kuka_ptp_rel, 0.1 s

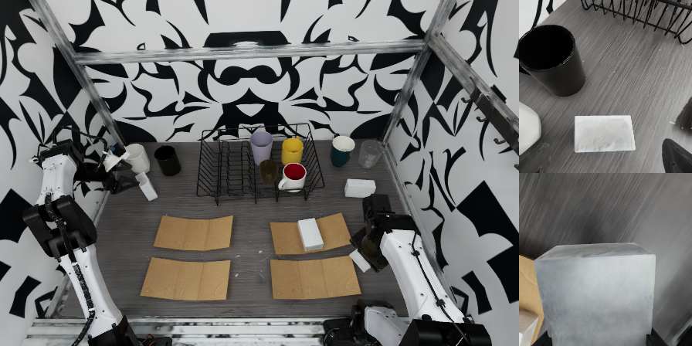R joints -9 60 42 -62 8 52, 177 -357 106, 14 -17 -98, -88 -47 -4, 57. L joints 21 143 137 -76 50 82, 520 366 138, 35 -68 -65, -89 -45 -1, 82. Camera -101 -44 868, 62 -3 -78, -9 -100 -3

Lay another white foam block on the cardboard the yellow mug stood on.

R: PTP_REL {A1 6.05, A2 -0.34, A3 -0.92, A4 0.55, A5 -0.16, A6 -1.11}
R: GRIP(52.4)
L: GRIP(81.9)
